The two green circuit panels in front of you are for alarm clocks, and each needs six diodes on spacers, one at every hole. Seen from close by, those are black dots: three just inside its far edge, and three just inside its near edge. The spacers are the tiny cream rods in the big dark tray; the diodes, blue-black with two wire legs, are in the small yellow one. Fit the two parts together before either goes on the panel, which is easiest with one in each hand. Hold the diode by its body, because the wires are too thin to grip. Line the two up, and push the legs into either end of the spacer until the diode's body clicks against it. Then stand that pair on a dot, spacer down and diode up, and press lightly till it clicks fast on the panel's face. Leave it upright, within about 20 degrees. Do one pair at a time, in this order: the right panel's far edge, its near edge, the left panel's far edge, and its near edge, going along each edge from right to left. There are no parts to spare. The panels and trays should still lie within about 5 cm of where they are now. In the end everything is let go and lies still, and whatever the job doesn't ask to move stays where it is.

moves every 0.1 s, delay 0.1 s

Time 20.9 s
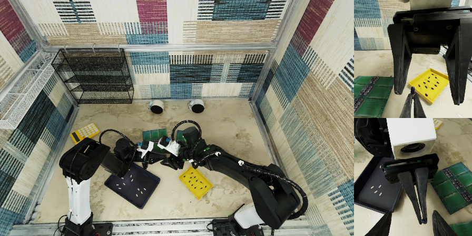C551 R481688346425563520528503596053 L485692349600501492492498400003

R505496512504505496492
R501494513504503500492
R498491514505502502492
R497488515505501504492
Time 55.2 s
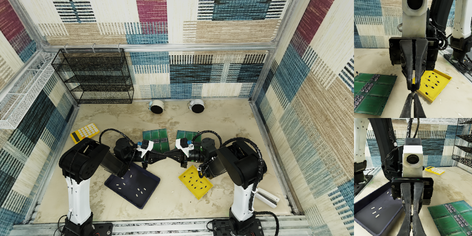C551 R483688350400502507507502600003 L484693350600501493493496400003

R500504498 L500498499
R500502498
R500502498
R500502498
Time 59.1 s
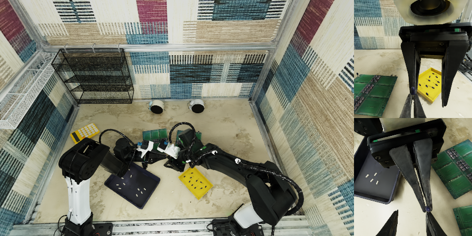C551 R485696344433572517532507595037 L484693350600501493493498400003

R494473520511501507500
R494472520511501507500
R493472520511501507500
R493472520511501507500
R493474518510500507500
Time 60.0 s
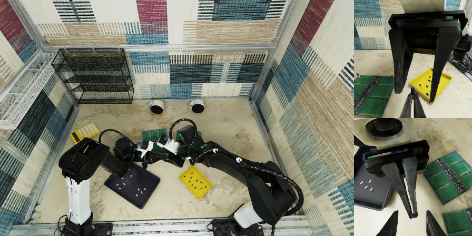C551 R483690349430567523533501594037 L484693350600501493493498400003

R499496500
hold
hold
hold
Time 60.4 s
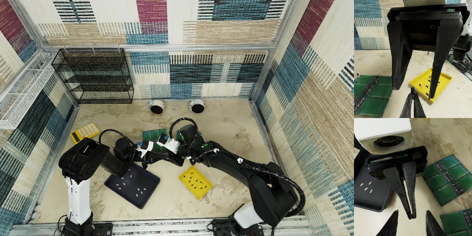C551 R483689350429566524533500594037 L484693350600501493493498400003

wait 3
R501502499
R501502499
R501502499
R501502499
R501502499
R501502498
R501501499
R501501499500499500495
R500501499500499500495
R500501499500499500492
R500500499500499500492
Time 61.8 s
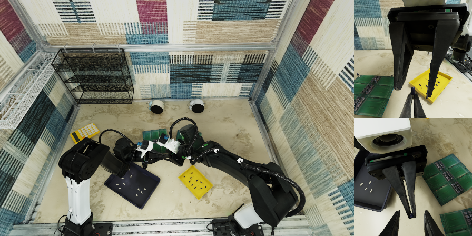C551 R483689350429567524533501594030 L484693350600501493493498400003

R500500499500499500492
R500500499500500500492
R499500499500500501492
R499500499500500501492
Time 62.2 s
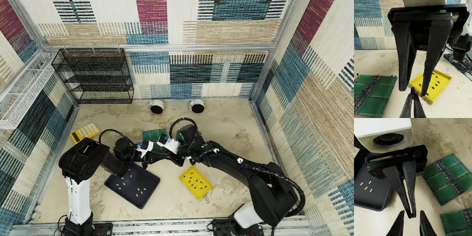C551 R483689350430567524533500595018 L484693350600501493493498400003

R500500500500500501492
R500500500500500501494
R499500499500500501495
R499500499500500501495
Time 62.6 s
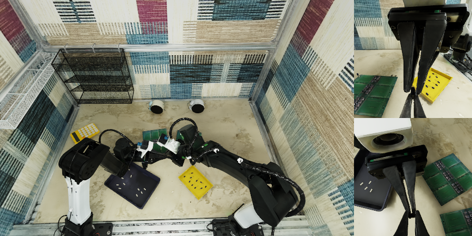C551 R483689350430567524533500595007 L484693350600501493493498400003

R499500499500500501495
hold
hold
hold
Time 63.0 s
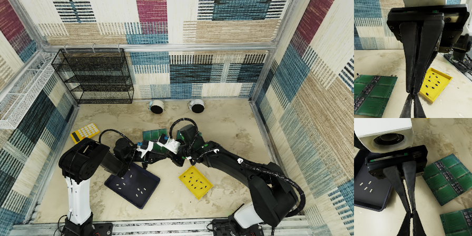C551 R483689350429566524533500595004 L484693350600501493493498400003

R500500500499500500506 L500501500500500500528
L500501501500500500528
R502498500500502500500 L498502501500500500516
R505496500500505500500 L496503501
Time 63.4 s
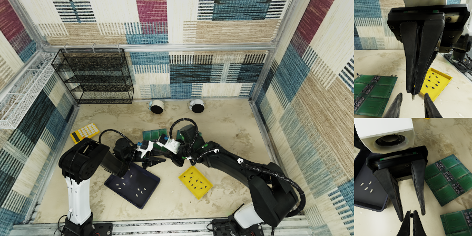C551 R483689349429566524533501595004 L484693350600501493493498400030

R510495505500513500500 L489501501
R514495511501520500500 L482500500
R519501525501523499500 L480500499502502504500
R522507537501523499500 L484498496505503509500
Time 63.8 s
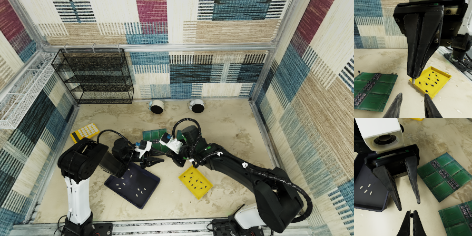C551 R486687350431565533544501590004 L480693350600502494494497400030

R524510546501522498500 L488499493507505513500
R526516550501522498500 L486506490505506516500
R524519549500521498500 L483515490503506518500
R522516549501521498500 L480520487500506519500
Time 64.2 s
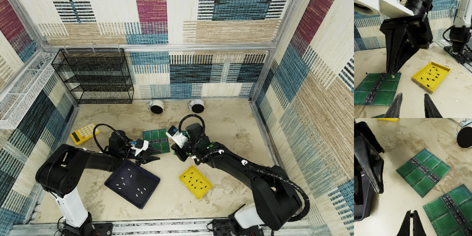C551 R493690362439565545561502579004 L477688350599514492491510401030

R522512550502521499500 L478520483500506520500
R522509552503521499500 L477516482501506520500
R522506555504521500500 L476513482502505520500
R522505556504521500500 L476512482503505519495
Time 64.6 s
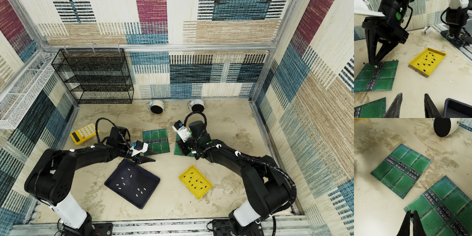C551 R499695372447566553573502569004 L472691348595529490486512402030

R523506555504521500500 L476510482503505519495
R523507554504521499500 L477508483504506519492
R524510552504521499500 L477506485504506518493
R526512551503522499500 L477505486504505518495
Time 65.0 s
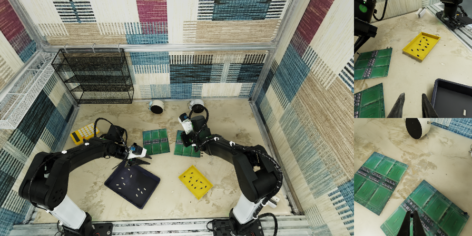C551 R505699388458565564585502553004 L466693344587548489478517404020

R526513548503521499500 L478505487503505517500
R521509537503517499500 L483504489502504513500
R519510530503515499500 L483504490502504513500
R518511524503513499500 L482504490502503513500
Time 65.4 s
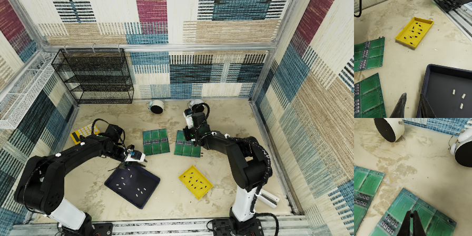C551 R510703396468565569591502541004 L461695342579560489473519406019

R518514523503513498500 L482503491503503513500
R517514521502512498500 L484501492502503512500
R514512516502509498500 L485502493502502512500
R510509513501507498500 L486503493501502511500
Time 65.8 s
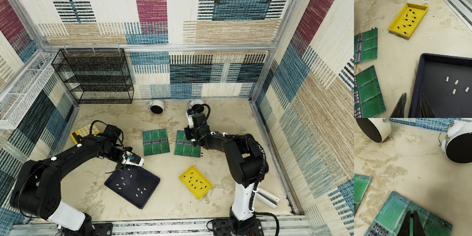C551 R514707400474565571594502533004 L457697340570570491467520408019

R509508512501506497500 L488502493501502510500
R508510510500505497500 L489502492500503509500
R508512509500504497500 L489502491500503509500
R507511509500504497500 L489502491500503509500
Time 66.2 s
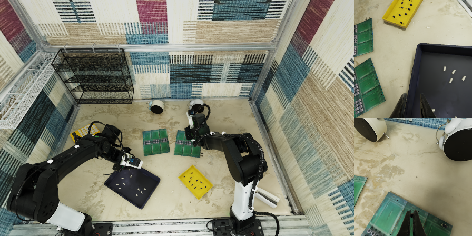C551 R514708400475565572595502531004 L454698340564576493465521409019

R507509509500504497500 L492501492499502506500
R507508509500504497500 L495500492498502504500
R507506509500504497500 L497500492496502502500
R507506509500504497500 L498500491496501502500
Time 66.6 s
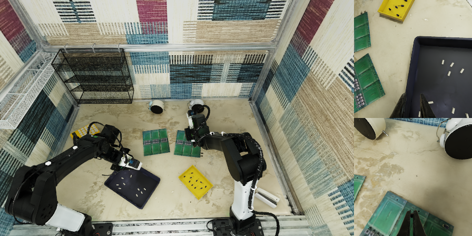C551 R514709400475565571595502531004 L452698340560580495463522410019

R507505509501504497500 L499499492496501501500
R507506508500504497500 L499499492496501501500
R507506506500503498500 L500499493496501500500
R505502505 L500498496
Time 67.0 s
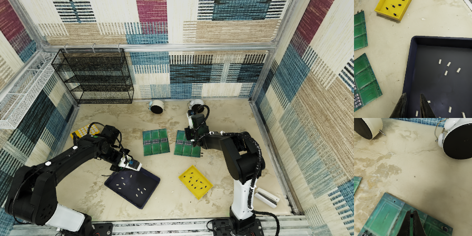C551 R515710402477566572595501530004 L451698338559580493462520409019

R503500503 L501498499
R500499502 L502498501
L502499501
hold
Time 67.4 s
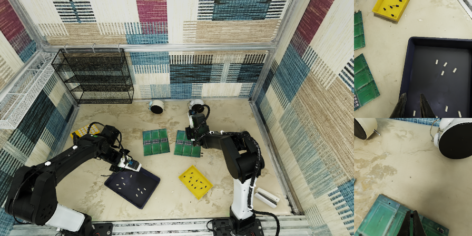C551 R516711403479566572596500528004 L451698337559581492462519409019

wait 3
R499505498499500499500
R499510497498500499500
R500513496497500499500
R501513497497500499500
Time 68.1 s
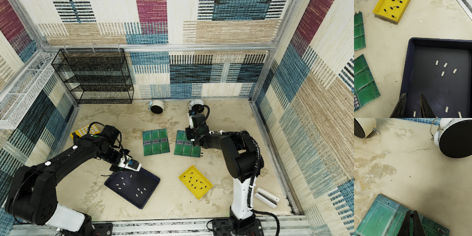C551 R516713402479567572596500528004 L451698337559580491462518409019

R500511497
R499510497498500499500
R499510497
R500512496497500499500
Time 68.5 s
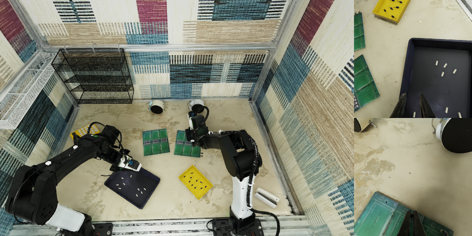C551 R516715402480568571596500528004 L451698337559580491462518409019

R501511496497500499500
R501511495496500499500
R501510495497500499500
R500507495497499499500
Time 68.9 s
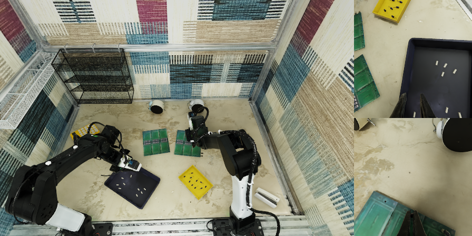C551 R516716403480568571596500528004 L451698337559580491462518409019

R500507495497499499500
R500507495497499499500
R500507495497499499500
R500506495497499499500
R500506495
R500506495
R501506496
R501506496
R502506496
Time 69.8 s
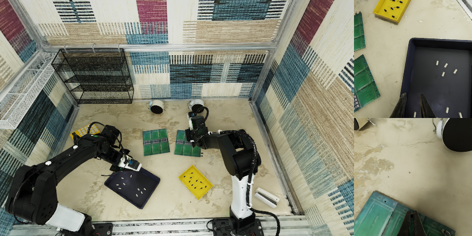C551 R516716403480568571596500528004 L451698337559580491462519409019

R501506496
R501506496
R501506496
R502506496
R501505496
R501505496
R501505496
R502505496
R501505496
R501505496
R502505497
R502505497
R501505497
R500504497
R501504497
R501501499499500500514 L498501500501500502500
R499498500500500500513 L497502499502501504500
R498493502502500501508 L495503498503501506500
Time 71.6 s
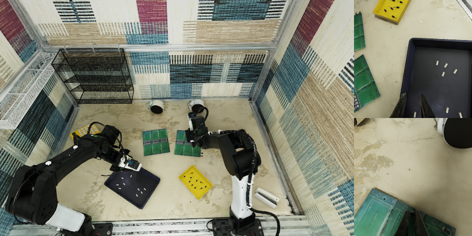C551 R517719401481571567596499528016 L452698337559580491461519410019

R496483508506500503500 L492504498503501507500
R496472510508500503500 L490504498504501508500
R495461511510500504500 L489504498504501509500
R495460505510492501500 L488504496504501509500
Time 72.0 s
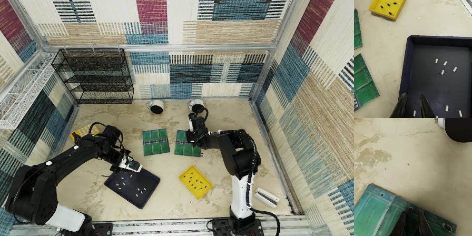C551 R517719401481572567596499528016 L451699337555583492459518410019

R494460499509485497500 L488504495504501509500
R492460492510478494500 L487504494504501509500
R491458489511475493500 L487505493504502509500
R490457487511474493500 L486507492503502510500
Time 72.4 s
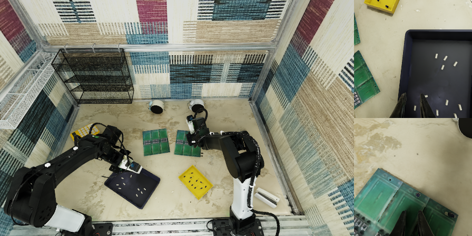C551 R517719393477577560590493544016 L449699337551586495457520412019

R489456488512473493500 L485507492503502510500
R489457488512472493500 L485507491503501510500
R489458487512472493500 L485507491503501510500
R489460486511472493500 L485507491503501510500
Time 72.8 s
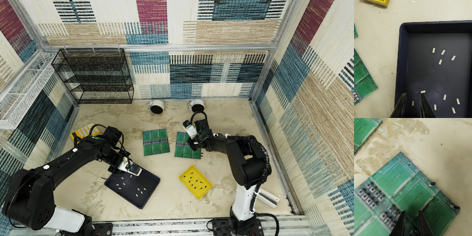C551 R516716384470581550574486566016 L447701336545589497455520413019

R489459487512472494500 L485506492503501510500
R488459488513472494500 L485507492503501510500
R487460488513471495500 L485506492503501510500
R486461489514471495500 L485507492503501510500
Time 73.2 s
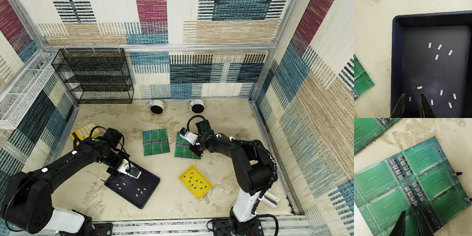C551 R517716375468586539555483582016 L446702336540592498453519414019

R485462489514471495500 L485506493503501510500
R485464488513471495500 L485506493503502510500
R485466488513471495500 L485506493503502510500
R486468488513472495500 L485507492503501510500
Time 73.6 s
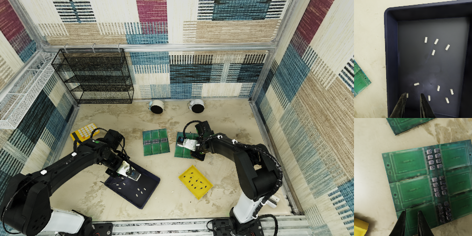C551 R516714365468591528529481594016 L444703335534594500450519415019

R485469489513472495500 L484507492503501510500
R486471489513472496500 L484506493503501510500
R487473490512472495500 L485505494504501510500
R488476491512473495500 L485505494504501510500
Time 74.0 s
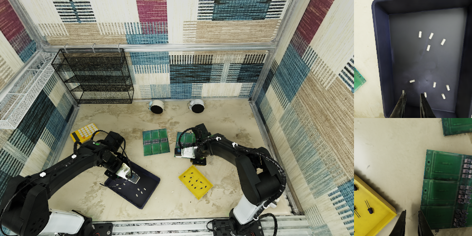C551 R515714355471594516500483599016 L442704334528596502448517417019

R489478491512473494500 L485506493504501510500
R489478493513473495500 L484506494504501510500
R489480493513474495500 L484506495504501509500
R489482493513474495500 L485505496504501509500
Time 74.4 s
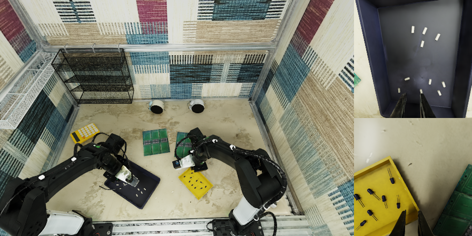C551 R514715344479598505467488594016 L440706332521598504445516418019

R489484492512474495500 L485505497504501509500
R490486492512474495500 L486505497505501510500
R490486495512476496500 L486505497505501509500
R490485501512482499500 L487503498504500508500
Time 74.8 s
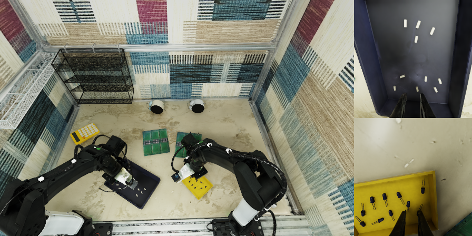C551 R513716336487599499445494583016 L438707331516598506443514419019

R489484505512485500500 L487503499504500507500
R488484507512487501500 L488503499504500506500
R487484507512488502500 L489503498504500506500
R487485509511490503500 L490502498504500506500
